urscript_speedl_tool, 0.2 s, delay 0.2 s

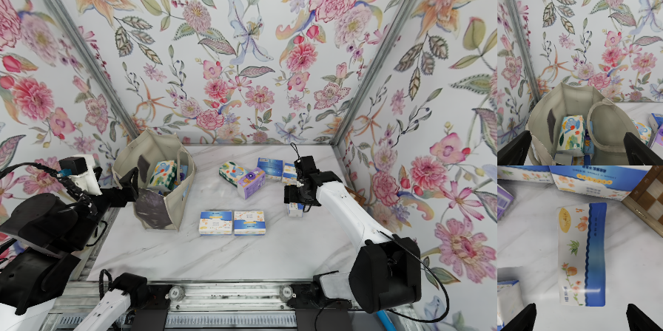R 198 658 369, 2 95 32, 100 1 -9, 87. L -349 386 298, 0 9 100, 100 2 0, 94. Camera 793, 0 77 64, 100 0 0

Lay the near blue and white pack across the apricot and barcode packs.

speedl(in_tool([-0.034, 0.017, 0.157, -0.01, -0.02, 0.02]), a=5) # right
rq_move(24) # right
speedl(in_tool([0.000, 0.000, 0.000, 0.00, 0.00, 0.00]), a=5) # left
rq_move(1) # left
